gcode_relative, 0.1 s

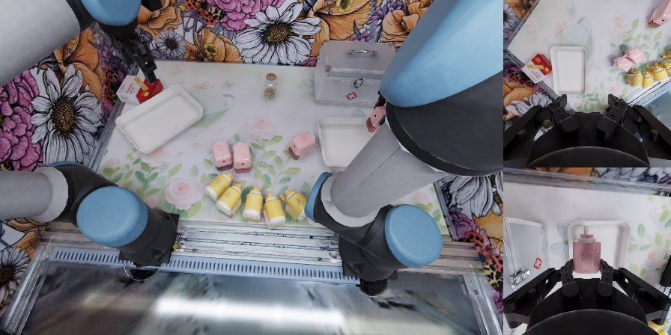R 396 -365 128, 0 1 -100, -100 -7 0, 51. L 330 304 304, -1 3 -100, -66 -75 -1, 85. Camera -120 10 689, 47 3 -88, 7 -100 0

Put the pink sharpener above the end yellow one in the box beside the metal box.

T1 G91 G1 X0.1 Y0.0 Z-4.1 A0.0 B0.0 C0.0 S10.6
